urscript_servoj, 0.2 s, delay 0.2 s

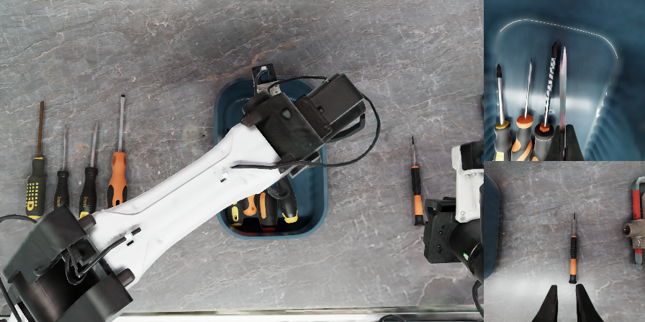R joints 13 44 34 -51 3 10, 200 -268 116, 48 6 -88, 4 -100 -5, 20. L joints -54 128 107 -61 -5 -63, 288 -56 53, 13 -3 -99, 18 -98 6, 4. Camera 159 -1 777, 16 0 -99, -1 -100 0
servoj([0.2301, 0.7762, 0.6001, -0.8897, 0.0440, 0.1761]) # right
rq_move(202) # right
servoj([-0.9361, 2.2409, 1.8590, -1.0690, -0.0891, -1.1017]) # left
rq_move(244) # left

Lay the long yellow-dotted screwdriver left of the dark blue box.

servoj([0.4818, 0.9935, 0.7014, -0.8330, 0.1279, 0.4267]) # right
rq_move(204) # right
servoj([-0.9005, 1.9777, 1.7171, -1.0086, -0.0965, -1.0287]) # left
rq_move(255) # left
